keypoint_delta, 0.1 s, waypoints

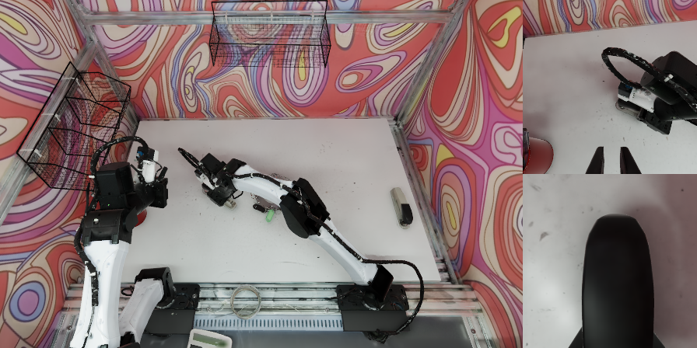R -169 920 527, -28 94 21, 59 0 81, 34. L -284 663 430, 15 59 79, 98 -1 -18, 12. Camera 937, -2 83 56, 100 2 0

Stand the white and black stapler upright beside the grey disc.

R495505498500496518485496498 L500500500497500501506500499
